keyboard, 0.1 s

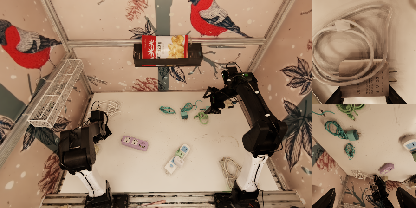R 263 642 535, -50 85 17, -8 15 -98, 93. L -341 862 470, -23 92 31, 79 -1 62, 58. Camera 882, -1 77 64, 100 1 0

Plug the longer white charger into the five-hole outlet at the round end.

L> d4 r22 s2 e1 j1 x41
